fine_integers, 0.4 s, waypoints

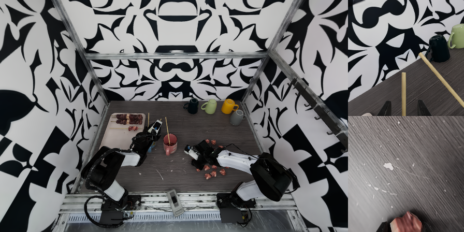R 216 -103 16, 23 34 -91, 82 -57 0, 38. L 394 120 175, 91 -40 -4, -39 -84 -38, 32. Camera -128 41 909, 62 -2 -78, -2 -100 1
21566,-10265,1611,-25586,-13473,-5494,3824,39389,11954,17461,20753,-8914,21629,3152

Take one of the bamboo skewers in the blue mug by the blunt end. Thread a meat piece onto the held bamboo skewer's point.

21567,-10264,1613,-25586,-13473,-5495,3264,39363,11884,17532,20707,-8920,21649,0
